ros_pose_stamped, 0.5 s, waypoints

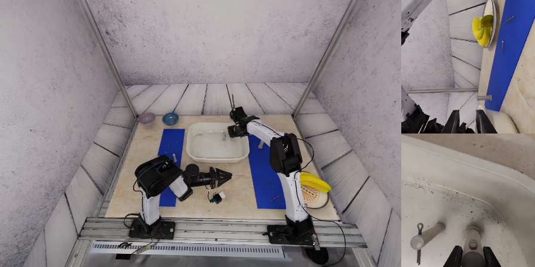R 530 -95 70, 48 13 -87, 26 -96 0, 19. L 214 -40 125, 17 -98 -4, -2 4 -100, 16. Camera -157 50 862, 65 6 -76, 4 -100 -4
right_pose: {position: {x: 0.5305, y: -0.0952, z: 0.0700}, orientation: {x: -0.958, y: -0.129, z: -0.254, w: 0.034}}
right_gripper: {position: 0.0191}
left_pose: {position: {x: 0.2141, y: -0.0401, z: 0.1249}, orientation: {x: -0.065, y: 0.718, z: -0.691, w: 0.054}}
left_gripper: {position: 0.0158}

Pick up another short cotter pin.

right_pose: {position: {x: 0.5259, y: -0.0952, z: 0.0563}, orientation: {x: -0.960, y: -0.133, z: -0.244, w: 0.034}}
right_gripper: {position: 0.0339}
left_pose: {position: {x: 0.2141, y: -0.0401, z: 0.1248}, orientation: {x: -0.065, y: 0.718, z: -0.691, w: 0.054}}
left_gripper: {position: 0.0144}
